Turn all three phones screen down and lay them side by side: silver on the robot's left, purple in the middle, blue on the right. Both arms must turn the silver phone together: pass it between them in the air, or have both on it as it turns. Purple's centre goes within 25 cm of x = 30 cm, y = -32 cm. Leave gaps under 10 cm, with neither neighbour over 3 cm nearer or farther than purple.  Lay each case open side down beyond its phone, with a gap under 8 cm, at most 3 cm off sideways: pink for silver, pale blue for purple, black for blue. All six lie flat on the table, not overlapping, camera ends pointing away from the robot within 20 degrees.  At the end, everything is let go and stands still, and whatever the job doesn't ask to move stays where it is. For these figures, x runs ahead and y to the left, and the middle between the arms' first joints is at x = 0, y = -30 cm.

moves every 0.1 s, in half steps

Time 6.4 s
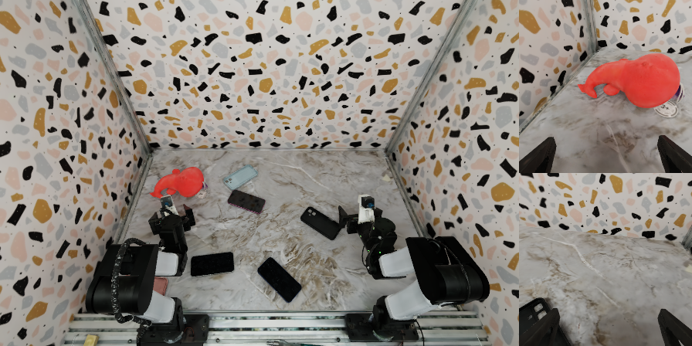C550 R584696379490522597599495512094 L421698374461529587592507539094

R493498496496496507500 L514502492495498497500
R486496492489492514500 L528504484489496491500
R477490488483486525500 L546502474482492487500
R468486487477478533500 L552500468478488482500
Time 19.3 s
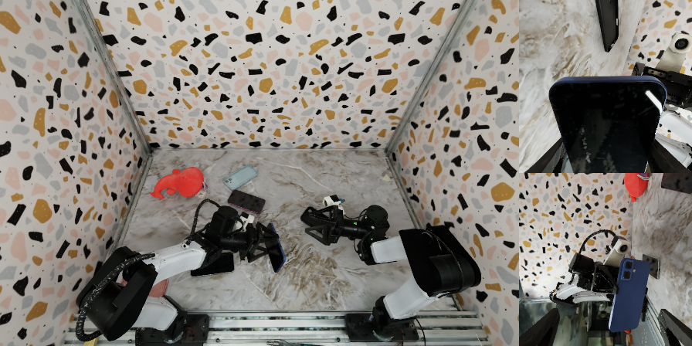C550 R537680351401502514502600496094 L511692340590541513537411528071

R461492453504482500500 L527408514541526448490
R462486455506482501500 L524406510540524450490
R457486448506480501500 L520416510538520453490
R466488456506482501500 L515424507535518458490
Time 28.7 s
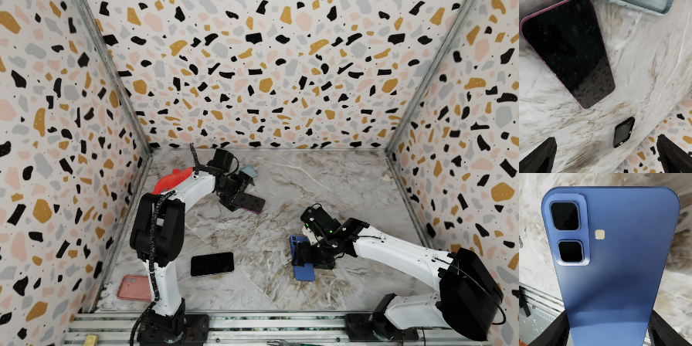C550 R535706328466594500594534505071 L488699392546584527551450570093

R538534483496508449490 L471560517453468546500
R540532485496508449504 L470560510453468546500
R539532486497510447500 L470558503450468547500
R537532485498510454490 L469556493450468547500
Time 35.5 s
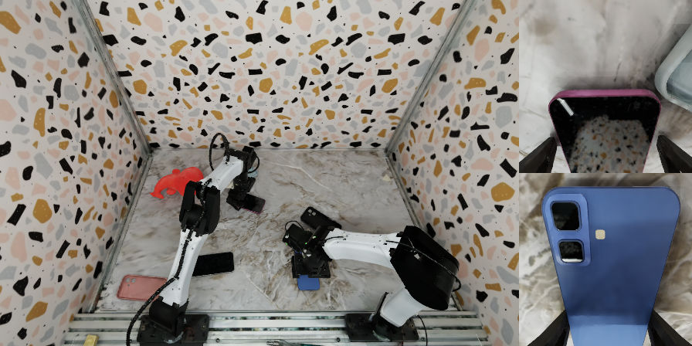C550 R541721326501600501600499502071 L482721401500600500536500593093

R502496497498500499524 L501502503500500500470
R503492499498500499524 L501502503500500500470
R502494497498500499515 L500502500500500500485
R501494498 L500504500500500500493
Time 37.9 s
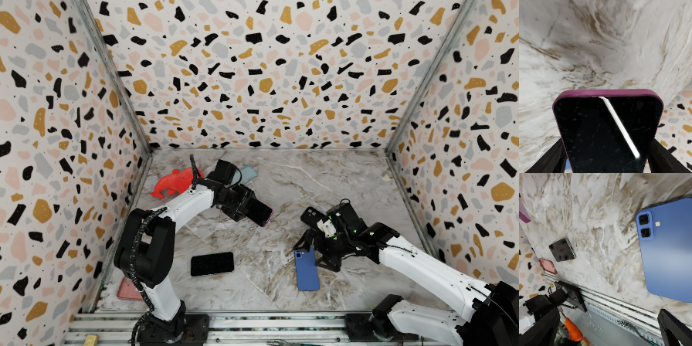C550 R535692331437577508574562474093 L492695375554580527549445568071

R454450514503500565500 L573428453547538446490
R456448515505496564500 L574428451547540446490
R454444514507492565500 L571428449547540446490
R456442515512488566500 L569426448549538446490
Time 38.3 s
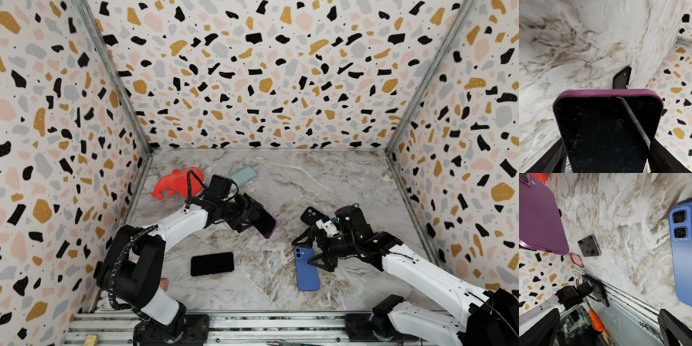C550 R531690332420560510555578471093 L499692365572564527545428553071

R458440514513486567500 L567424447550540444490
R461438514517482564500 L565422448550540444490
R464438513518480563500 L561418450549538443490
R471442508519482549500 L549422466543530453490
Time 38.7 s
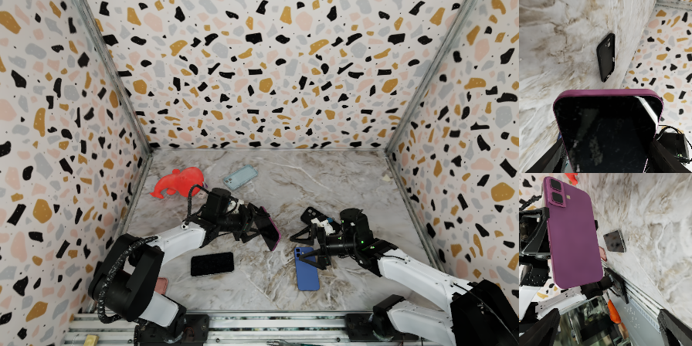C550 R527688335408538509535590474093 L505690356586546522536414537071

R476440504523480547500 L543422468543530453490
R479440504524478545500 L539422470541528455490
R485450502523478540500 L534432467539528458490
R488454497523476535500 L532440466536528461490
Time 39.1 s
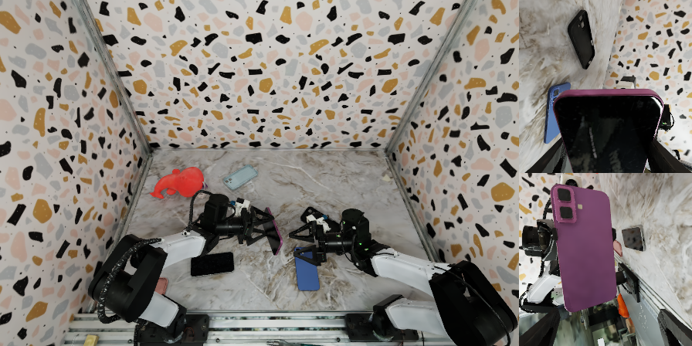C550 R525685337403523505521595479093 L509685352594529518525406524071

R490452494526476534500 L528448470535528463490
R493456493528478531500 L525454471532526466490
R495462490526478527500 L521456469531524468490
R496462491527478526500 L519452469533522469490
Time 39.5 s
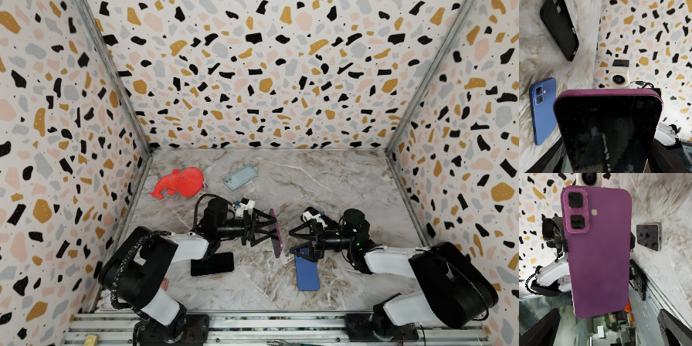C550 R523683337401511499511598487093 L511683350598517512515402515071

R497464489528478524500 L517454468533522469490
R499466490527478521500 L515456467532522470490
R500468488525482517500 L512460472527520474490
R502468489520486512500 L508462475524514480490
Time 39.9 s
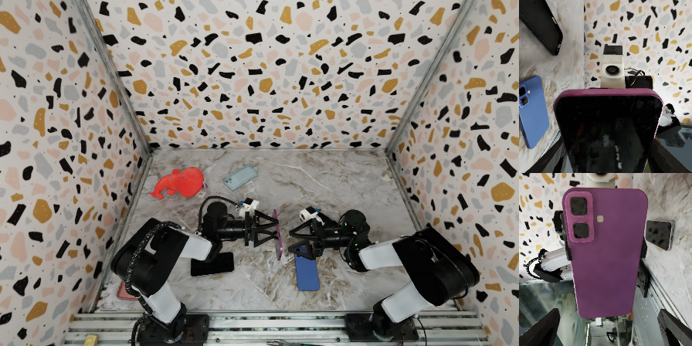C550 R523681337400505492505600493093 L513682348599508506507401508071

R502472492517490510500 L505466480521510485490
R501478494514492508500 L504470482519508488490
R502482497512494507500 L503478483515508491490
R501486498509494505500 L502480485515506491490
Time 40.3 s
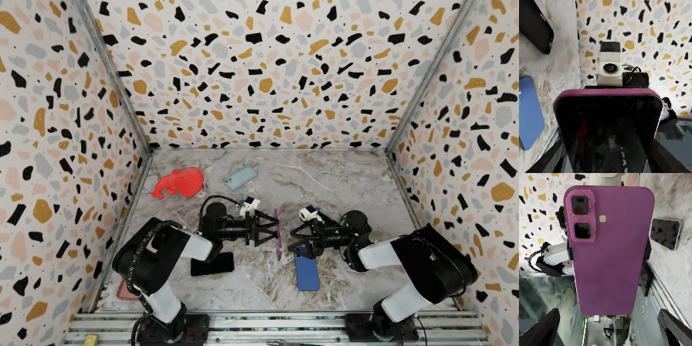C550 R523680336401502490502600497093 L514680347600505504504400505071

R501488498507496504500 L501484487512504491490
R500490500506498501500 L500486493511502493490
R499494502 L501486498510502495490
R499496502 L502488501508500495490
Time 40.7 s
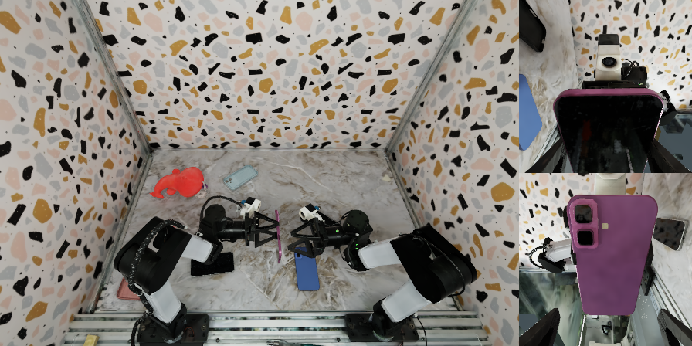C550 R523678336401501488501600499093 L514678345600502502502400501071

R499498502 L501494503
L501496503
hold
hold
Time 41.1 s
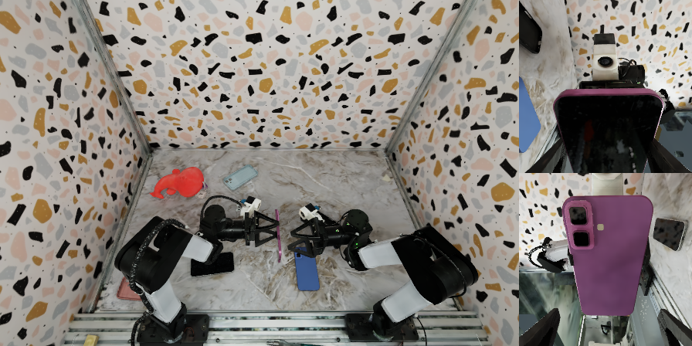C550 R523678336401501488502600500093 L514678345600500502500400499071

hold
hold
hold
hold
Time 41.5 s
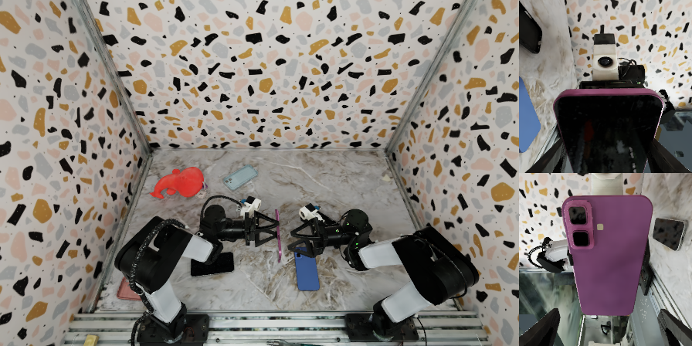C550 R523678336401502488502600500093 L514678345600500502500400499071

hold
R486498501
R473496498502504501500
R474498501
R472502499500508500500
R476502504500510500500
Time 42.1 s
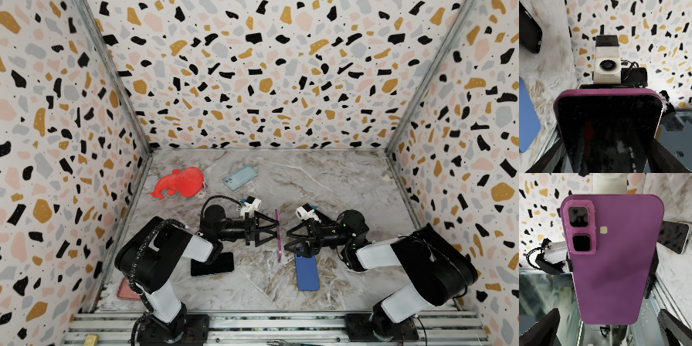C550 R519678336401501490501600500093 L514678345600500502500400499071

R475502503500510500500
R476502504498510499500
R479502504498510499500
R479502504500510500500
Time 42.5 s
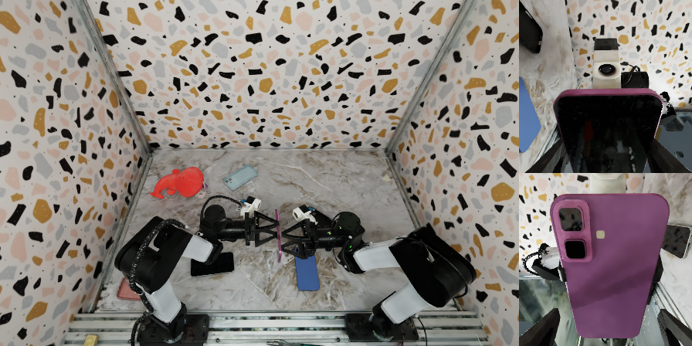C550 R516678336400502493502600500093 L514678345600501502501400500071

R479500504500508500500
R486498503502506501500
R491498504
R495500504
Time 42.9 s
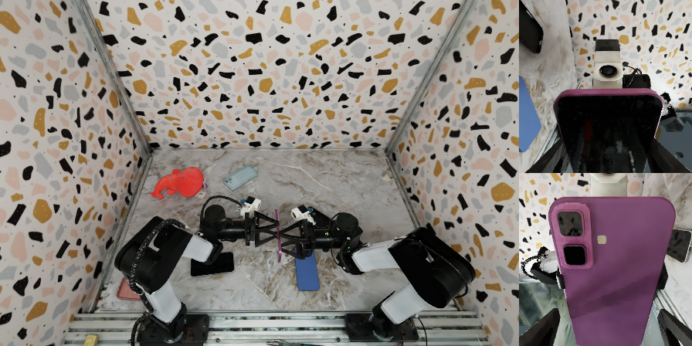C550 R514678336400502496502600500093 L514678345600501502501400500071

R495500501
R496500500
R496500500
R496500500
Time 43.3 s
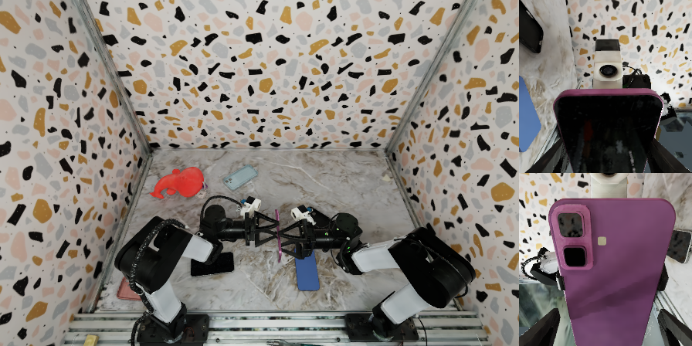C550 R514678336400502496502600500093 L514678345600501502501400500071

hold
hold
hold
hold
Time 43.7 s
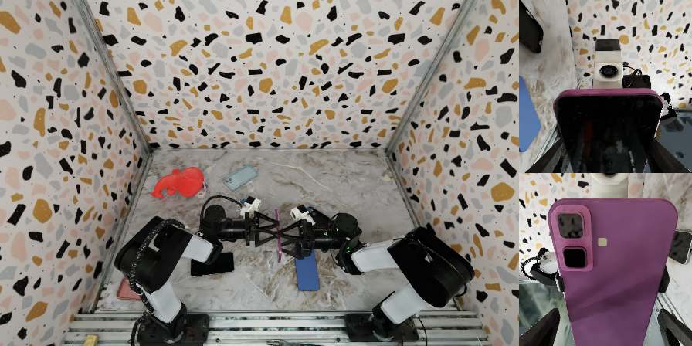C550 R514678336400502497502600500093 L514678345600501502501400500071

hold
hold
hold
R500500500500500500470
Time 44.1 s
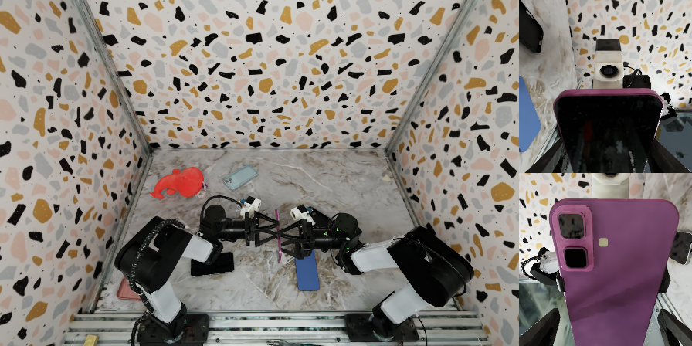C550 R514678336400502497502600500087 L514678345600501502501400500071

R501500498498500499470
R501500498498500499485
R501500498500500500494
R501500498500500500494
R501498498500500500493
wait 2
R501500498500500500504
hold
R500498500500500500490
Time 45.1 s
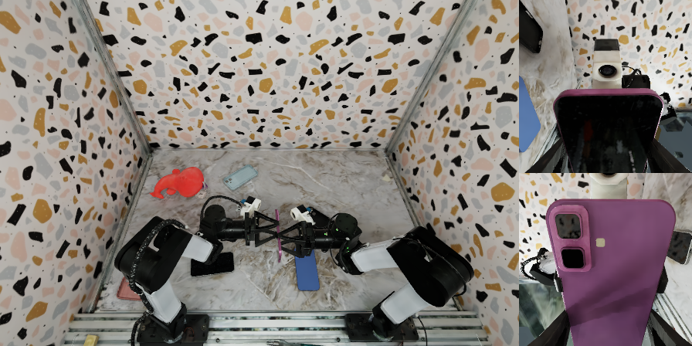C550 R514678336400502497502600500071 L514678345600501502501400500071

hold
R501500498500500500504 L500500500500500500523
L500500500500500500523
L500502500500500500515
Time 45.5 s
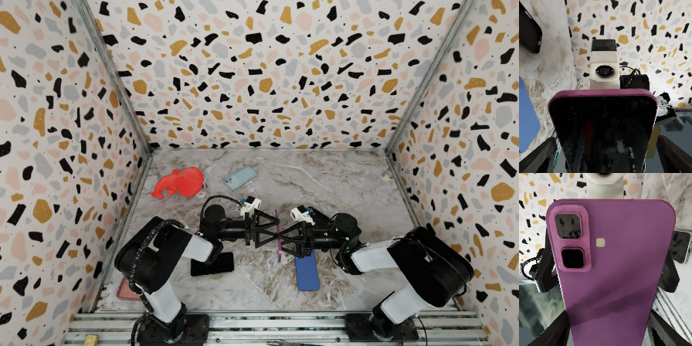C550 R514679336400503497503600499071 L514677345600501502501400500093

R500496500502500501490
R500496500
R500496500502500501504
R507496500502498501500 L487502499499504502500
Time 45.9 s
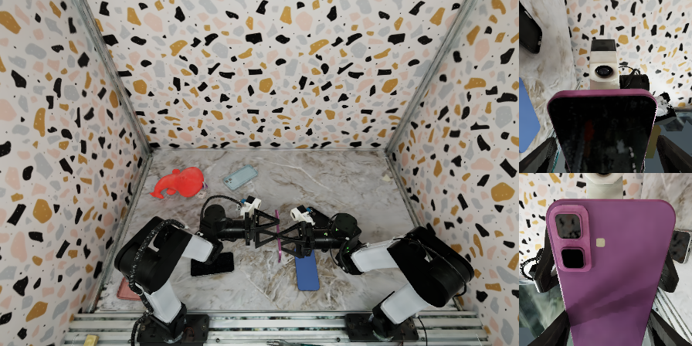C550 R514679336400503497503600499071 L514677345600500502501400500093

R516496500502496501500 L473504498499508502500
R514502499501496494490 L457504497499508502500
R512508496501496487490 L445504497499506502500
R506514494502496478504 L447510491506500506500
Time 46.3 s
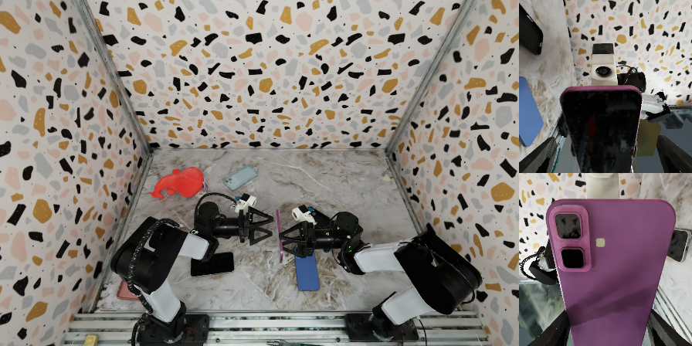C550 R515678335400505496505600501071 L509676347600500502500400497093

R503520495502496471500 L452518483510494511500
R499526497497498466500 L456530480516484519500
R499536497495500462490 L457540483519478526500
R500544496494500459490 L454552491521474531500
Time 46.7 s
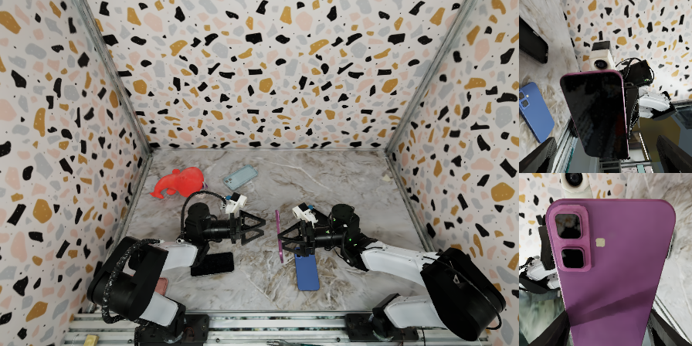C550 R515679335402519497519598503071 L503673344600504509505402482093

R500548493494500456504 L451564496519470538500
R502544492495500457500 L451574496518472544500
R503540490497500458500 L449580492515474549500
R505536489498500461490 L447584491514480553500
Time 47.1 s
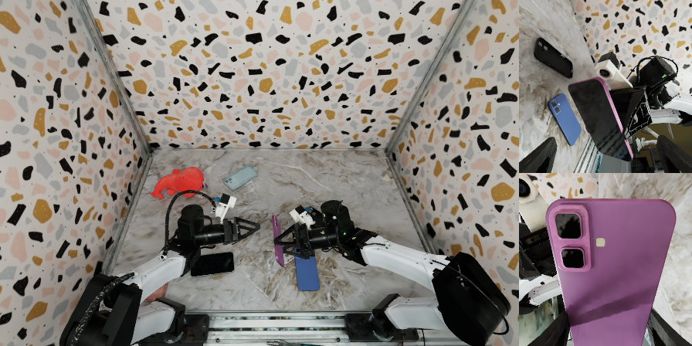C550 R514685334409541497541591502071 L496676344595519526527410465093

R503534490498500461490 L445586490512482554500
R503530490498500461504 L443584489511488556500
R502528492500500462500 L445574487512492557500
R502530492500500462490 L445564487514496558500
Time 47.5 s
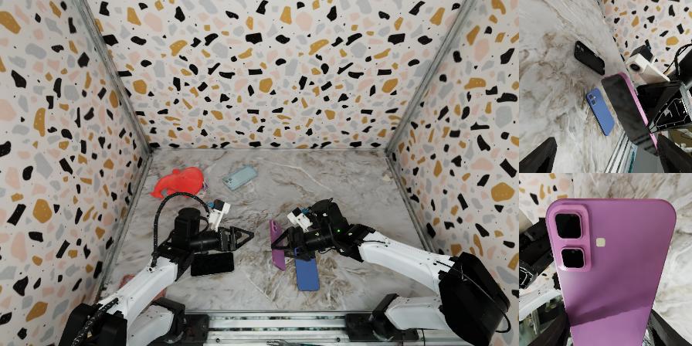C550 R514688333416555498554584504071 L489683343587536533548422459093

R503536490498502461490 L446560486516500559500
R503540490496502460504 L444560485513504559500
R504542493496502460500 L443562482511508558500
R503540495496502460500 L443560482509512559500
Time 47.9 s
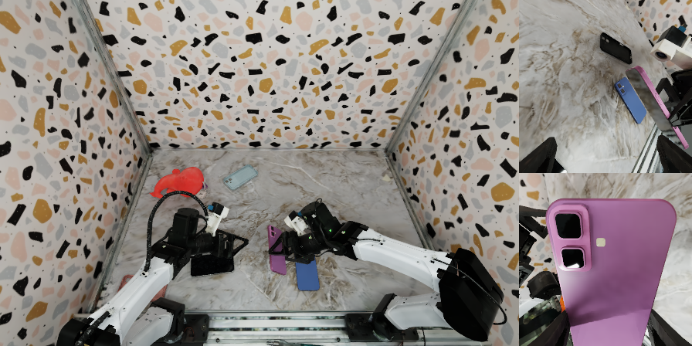C550 R514692331428569498569572504071 L483689342576554537565443450093

R503538495496504460490 L443558479509514559500
R504538493495504462490 L444552477507518558500
R507538493495504462504 L444552477505520557500
R508538495495504462500 L445552476502522555500
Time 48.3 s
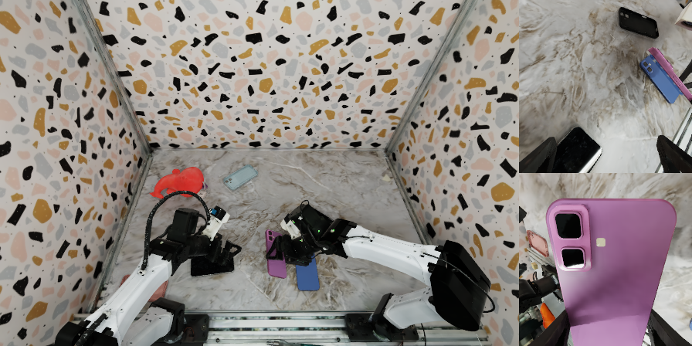C550 R513697329441581499580559505071 L476693340563569537572466440093

R507538493496506460500 L445552476499524556500
R507538493494506459490 L446552474497528555500
R509538494494508459490 L446550474496530553500
R512540496494508459504 L448548473492532551500
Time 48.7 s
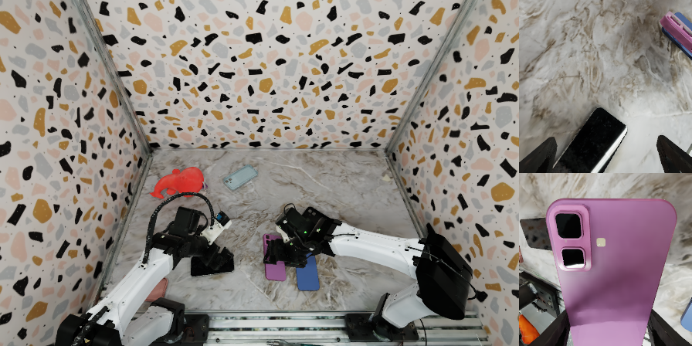C550 R512701328455590500589544506071 L470698339548581532570487429093

R516540493495508457500 L449546472489534552500
R515540491495508457500 L452542471488536551500
R515540491494508456490 L452540471487536548500
R519540493494510456490 L456538468485538547500
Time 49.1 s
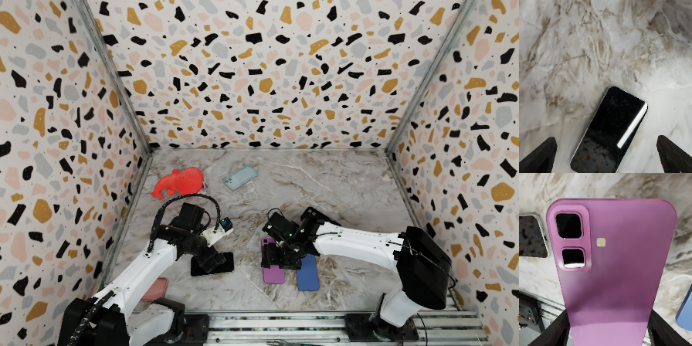C550 R511706328471596501595529506071 L464703339533591526558502419093

R523542493495510455504 L457538467484540546500
R527540491496510453500 L460534466480542544500
R527540491496510453500 L460532466478542543500
R529538492495508457490 L461530467477542542500
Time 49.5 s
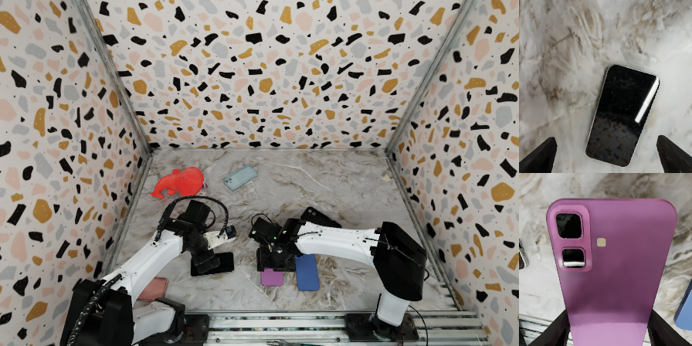C550 R510710327486599502599514505071 L460706338519597518540509409093

R533538492495508462490 L463528465474544543500
R535540493495508469504 L467524466474536535500
R533540492494508475500 L471518466476528528500
R530538493494508480500 L474514466478520521500
